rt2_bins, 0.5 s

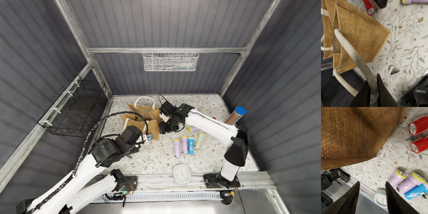R 255 31 173, 4 34 -94, 36 -88 -30, 51. L 189 201 216, 57 -8 -82, -80 -28 -53, 10. Camera -51 61 796, 63 -1 -78, -2 -100 0

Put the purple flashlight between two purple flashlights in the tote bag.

0 108 101 91 97 153 90 112 128 128 128 128 128 128 255
